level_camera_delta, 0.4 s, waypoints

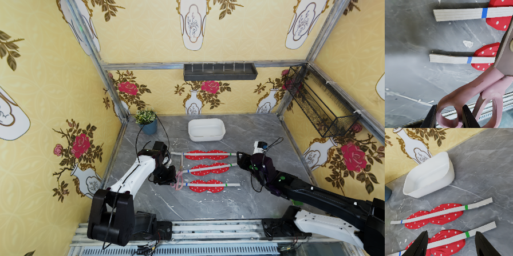R 240 689 417, -19 46 86, 88 48 -6, 54. L -113 759 314, 33 94 -4, 94 -33 10, 27. Camera 851, -1 75 66, 100 2 0

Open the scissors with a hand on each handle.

R370480480495490534501 L600474558501486461473
